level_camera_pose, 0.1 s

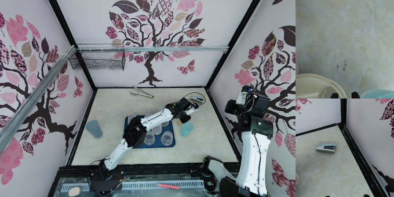R 468 517 403, 28 51 81, 94 1 -33, 30. L 291 742 456, 63 73 26, 36 2 -93, 13. Camera 878, 1 76 65, 100 -1 0
R617629351528551581594501467030 L573686364563573526536502407013

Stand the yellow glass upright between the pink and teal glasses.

L575682366567568529535505406000
